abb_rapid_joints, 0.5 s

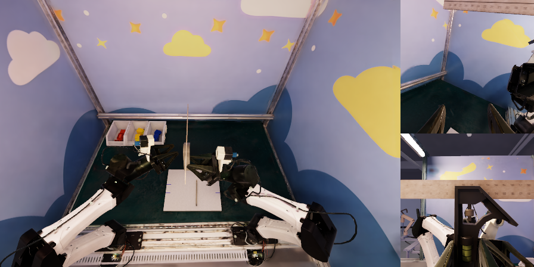R joints 45 61 35 65 -37 26, 141 -21 418, 2 87 48, 100 -2 -2, 27. L joints -31 56 37 33 32 -21, 237 52 356, 43 -88 17, -89 -39 23, 51. Camera -156 -26 891, 67 -5 -74, -4 -100 3
T_ROB_R: MoveAbsJ [45.3,61.2,35.4,64.7,-37.5,25.9], vmax, fine, tool0;
T_ROB_R: g_MoveTo 27.1;
T_ROB_L: MoveAbsJ [-31.4,56.5,37.0,32.8,31.8,-21.2], vmax, fine, tool0;
T_ROB_L: g_MoveTo 50.9;

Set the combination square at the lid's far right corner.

T_ROB_R: g_MoveTo 0.0;
T_ROB_L: MoveAbsJ [-29.0,54.0,33.0,65.0,49.1,-38.5], vmax, fine, tool0;
T_ROB_L: g_MoveTo 51.9;
